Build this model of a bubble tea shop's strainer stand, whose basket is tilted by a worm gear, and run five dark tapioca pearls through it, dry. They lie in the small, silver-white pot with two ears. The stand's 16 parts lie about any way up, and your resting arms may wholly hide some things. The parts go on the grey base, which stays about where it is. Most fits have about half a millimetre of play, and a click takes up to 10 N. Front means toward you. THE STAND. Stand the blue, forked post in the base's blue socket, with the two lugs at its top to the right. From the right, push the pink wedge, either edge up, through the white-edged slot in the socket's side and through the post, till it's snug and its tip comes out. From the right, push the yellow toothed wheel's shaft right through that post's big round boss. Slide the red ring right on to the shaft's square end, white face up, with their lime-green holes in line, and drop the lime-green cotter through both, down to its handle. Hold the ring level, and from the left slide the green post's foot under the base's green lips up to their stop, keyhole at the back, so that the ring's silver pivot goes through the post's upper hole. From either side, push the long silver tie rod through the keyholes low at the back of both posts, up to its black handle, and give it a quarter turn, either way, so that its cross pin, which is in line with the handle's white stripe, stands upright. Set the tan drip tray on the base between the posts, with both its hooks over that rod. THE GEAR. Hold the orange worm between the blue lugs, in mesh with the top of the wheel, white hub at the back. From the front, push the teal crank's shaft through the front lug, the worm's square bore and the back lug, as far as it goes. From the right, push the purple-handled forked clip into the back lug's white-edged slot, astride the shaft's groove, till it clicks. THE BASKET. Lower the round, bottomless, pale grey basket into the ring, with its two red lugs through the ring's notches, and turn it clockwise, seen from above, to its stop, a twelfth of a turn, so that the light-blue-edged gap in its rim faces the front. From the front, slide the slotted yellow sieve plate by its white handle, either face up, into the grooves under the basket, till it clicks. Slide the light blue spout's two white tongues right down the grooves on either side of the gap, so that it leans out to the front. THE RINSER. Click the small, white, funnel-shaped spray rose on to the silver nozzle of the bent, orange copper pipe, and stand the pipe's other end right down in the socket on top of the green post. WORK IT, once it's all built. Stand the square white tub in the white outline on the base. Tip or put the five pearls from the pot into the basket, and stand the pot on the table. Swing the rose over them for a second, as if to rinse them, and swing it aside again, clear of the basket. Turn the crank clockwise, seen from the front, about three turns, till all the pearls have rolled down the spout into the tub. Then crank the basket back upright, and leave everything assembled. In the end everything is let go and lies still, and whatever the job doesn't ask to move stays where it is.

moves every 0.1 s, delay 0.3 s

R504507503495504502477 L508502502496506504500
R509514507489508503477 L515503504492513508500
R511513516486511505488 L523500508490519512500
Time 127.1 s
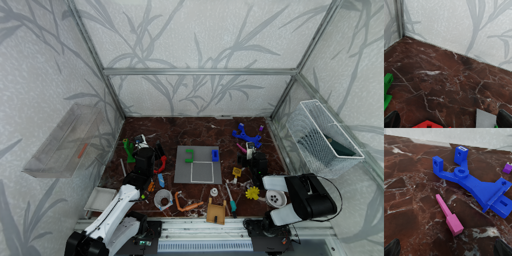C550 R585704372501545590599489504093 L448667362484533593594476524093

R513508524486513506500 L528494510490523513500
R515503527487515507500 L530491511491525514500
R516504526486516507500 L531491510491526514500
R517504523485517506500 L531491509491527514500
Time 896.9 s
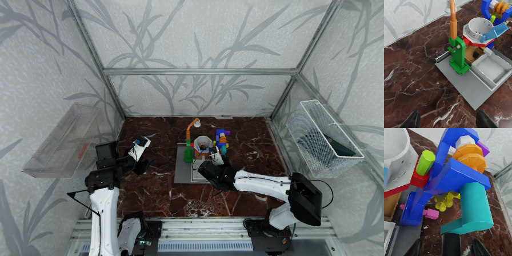C550 R544683352527543586586449499050 L457650338551555566577505437054

L504507498497503497500
L503505498498502497500
L502503499
hold
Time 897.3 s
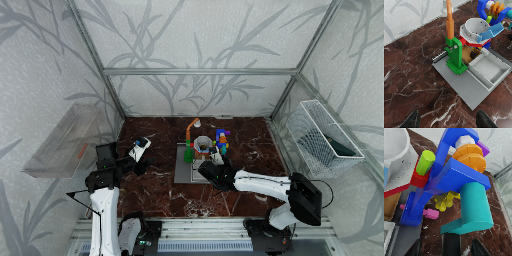C550 R544683352527543586586449499050 L457651337553555565576504435054

hold
hold
hold
R500500500500500500460
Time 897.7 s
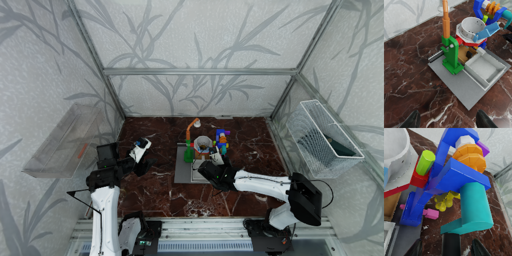C550 R544683352527543586586449499050 L458653337555554563575500434054

R500500500499500500460
R500500500500500500469
R500500500500500500485
R500500500500500500485
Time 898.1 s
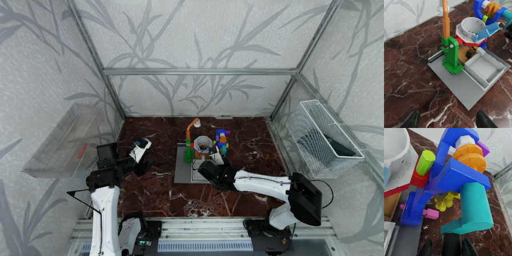C550 R544683352527543586586449499023 L458653337556554563575500434054

R500500500500500500485
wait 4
R496498499499501498490
R492495497499502497490
R486489498499502496490
R482484499499501497490
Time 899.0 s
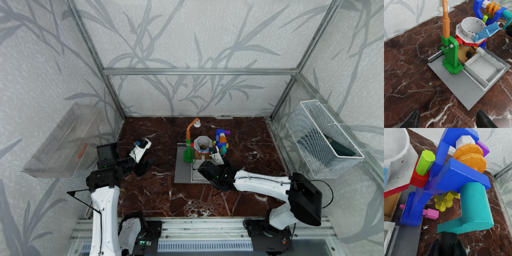C550 R544683352527543586586449499015 L458653337556554563575500434054

R485477499
R491472499499499497490
R499473500499499496490
R505476500498499496490
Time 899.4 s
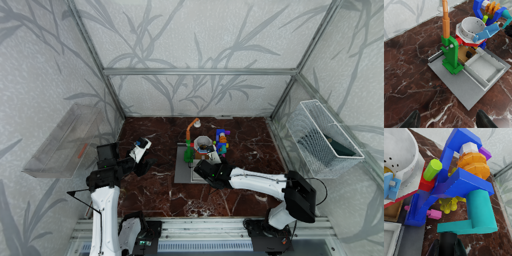C550 R540680352528544585586449499015 L458653337556554563575500434054

R510478500499499498490
R511476501501498500490
R516480501
R520487502500498500490
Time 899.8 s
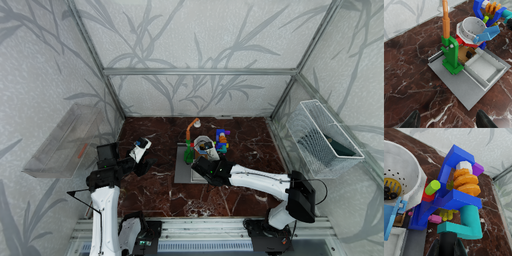C550 R538674352527545585586450499015 L458653337555554563575500434054

R520497502501498500490
R519503502
R515510503501499501490
R512515503
